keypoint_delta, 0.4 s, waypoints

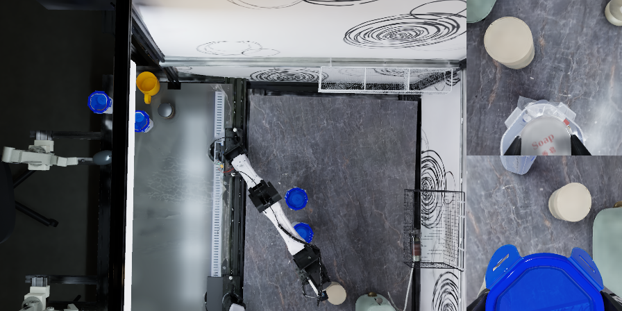R 277 1779 -608, 26 93 26, 97 -26 -4, 85. L 282 1844 -427, 22 85 -48, -91 1 -41, 40. Camera 2016, -1 100 2, 100 1 0

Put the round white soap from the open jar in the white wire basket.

R500500500506499500494501500 L497484504512494496500493491
